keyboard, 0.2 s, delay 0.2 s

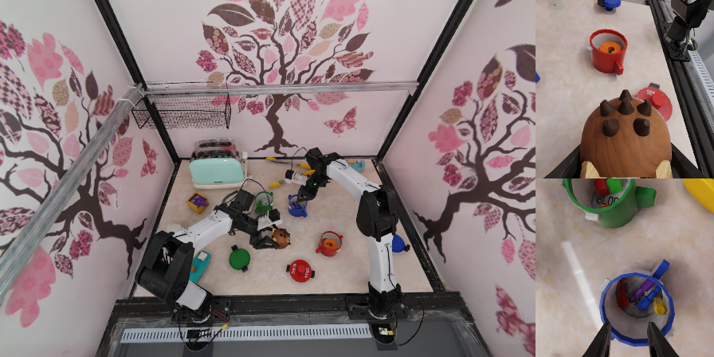R 136 773 547, -40 91 -1, 38 17 91, 34. L 19 750 349, 82 56 -14, -5 -18 -98, 64. Camera 879, -1 76 65, 100 1 0

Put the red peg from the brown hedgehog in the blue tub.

R> d2 r14 s1 q1 L> d14 f1 w22 k2 q6 x41
